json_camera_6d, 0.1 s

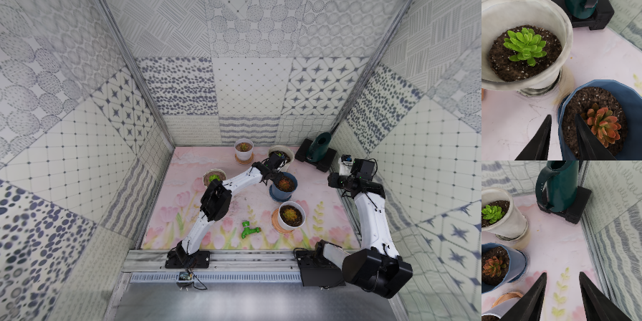R 454 89 762, 12 -2 99, 98 13 -12, 45. L 208 82 908, 48 15 87, 71 52 -48, 36. Camera 887, 0 -62 -78
{"right": {"position": [0.454, 0.089, 0.762], "rotation": [0.131, -0.991, -0.041, 0.984, 0.135, -0.120], "gripper": 0.045}, "left": {"position": [0.208, 0.082, 0.908], "rotation": [0.520, -0.842, -0.141, 0.708, 0.517, -0.481], "gripper": 0.036}}

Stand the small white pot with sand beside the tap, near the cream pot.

{"right": {"position": [0.454, 0.089, 0.762], "rotation": [0.131, -0.991, -0.041, 0.984, 0.135, -0.119], "gripper": 0.046}, "left": {"position": [0.208, 0.057, 0.879], "rotation": [0.510, -0.846, -0.157, 0.707, 0.516, -0.483], "gripper": 0.036}}
